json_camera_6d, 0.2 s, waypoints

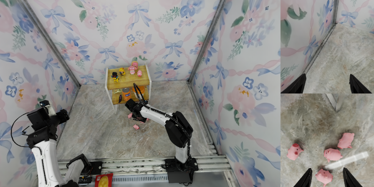R 5 178 883, 7 33 94, 92 34 -19, 51. L -492 125 703, -34 -22 91, 90 -37 25, 77. Camera 892, -3 -62 -78
{"right": {"position": [0.005, 0.178, 0.883], "rotation": [0.385, -0.878, 0.283, 0.920, 0.343, -0.190], "gripper": 0.051}, "left": {"position": [-0.492, 0.125, 0.703], "rotation": [-0.286, -0.904, -0.319, 0.895, -0.371, 0.248], "gripper": 0.077}}

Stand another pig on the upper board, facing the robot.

{"right": {"position": [0.013, 0.199, 0.897], "rotation": [0.398, -0.859, 0.320, 0.906, 0.315, -0.281], "gripper": 0.051}, "left": {"position": [-0.492, 0.125, 0.703], "rotation": [-0.287, -0.903, -0.319, 0.895, -0.371, 0.247], "gripper": 0.077}}
